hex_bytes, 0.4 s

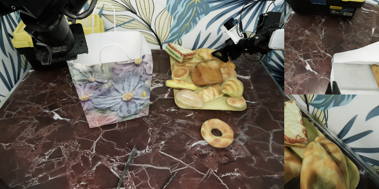R 352 415 653, -44 55 71, 74 -23 63, 89. L -185 258 368, -20 79 58, 94 0 33, 2. Camera 511, 1 74 67, 100 -1 0

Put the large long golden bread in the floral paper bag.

73C77A9108787C97FE0D97F28037F97F27E680CFFF
